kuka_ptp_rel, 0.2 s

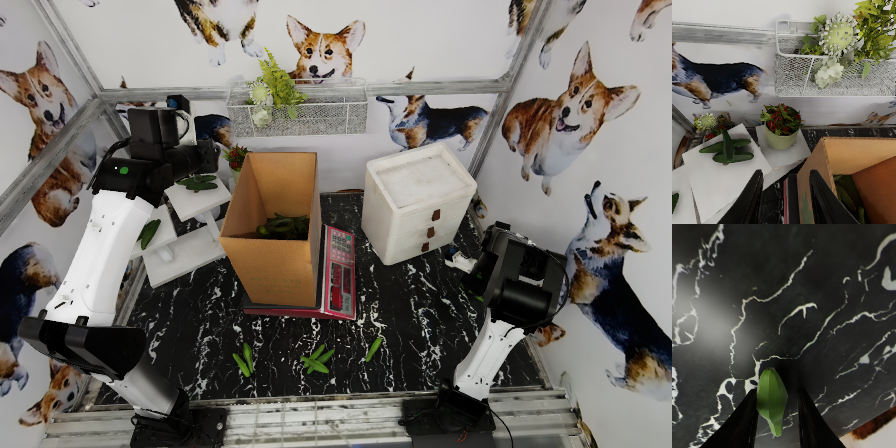R joints -28 113 73 -48 -1 -65, 318 -465 16, 3 -1 -100, 61 -79 3, 32. L joints -11 98 119 -48 -4 -8, 469 221 429, 89 -10 -45, -6 -99 9, 39. Camera -122 -47 854, 65 -2 -76, -4 -100 -1

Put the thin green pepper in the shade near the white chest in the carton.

R: PTP_REL {A1 0.04, A2 0.02, A3 0.05, A4 0.00, A5 0.00, A6 0.06}
R: GRIP(26.2)
L: PTP_REL {A1 1.33, A2 4.85, A3 1.26, A4 -0.21, A5 -6.41, A6 -3.40}
L: GRIP(39.9)
